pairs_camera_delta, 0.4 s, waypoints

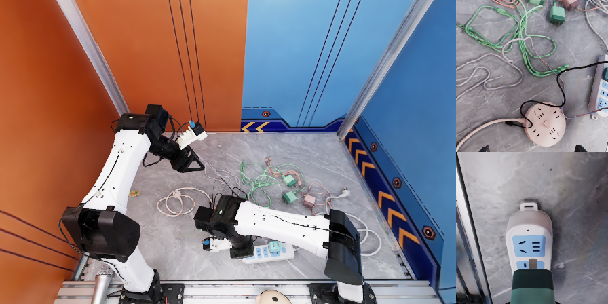R 57 303 636, 26 63 73, -8 -74 67, 25. L -100 36 652, 68 39 62, 43 47 -77, 57. Camera 793, 0 -65 -76

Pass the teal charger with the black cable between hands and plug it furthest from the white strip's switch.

R: position x=+12 y=+9 z=+13 rotation rx=+1.5 ry=+2.6 rz=-3.7 grip=-25 | L: position x=+12 y=-13 z=+0 rotation rx=-0.6 ry=+7.5 rz=-0.4 grip=-1
